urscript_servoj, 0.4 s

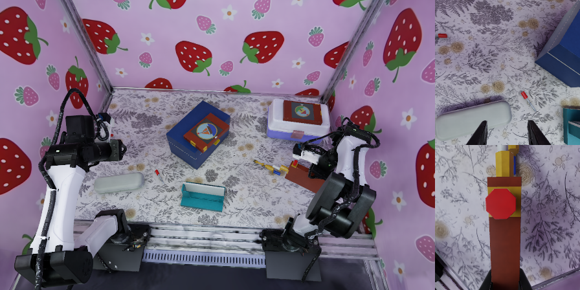R joints -27 80 64 -74 -10 -87, 214 -381 138, 8 16 -98, 86 -50 -2, 20. L joints 9 50 59 -62 11 2, 227 305 233, 60 -10 -80, -1 -99 13, 37. Camera -194 -42 911, 56 1 -83, 4 -100 1
servoj([-0.4692, 1.4028, 1.1148, -1.2959, -0.1827, -1.5231]) # right
rq_move(200) # right
servoj([0.1519, 0.8738, 1.0220, -1.0823, 0.1878, 0.0429]) # left
rq_move(152) # left

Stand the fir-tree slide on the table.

servoj([-0.5908, 1.5088, 1.1622, -1.2491, -0.2167, -1.6810]) # right
rq_move(255) # right
rq_move(150) # left
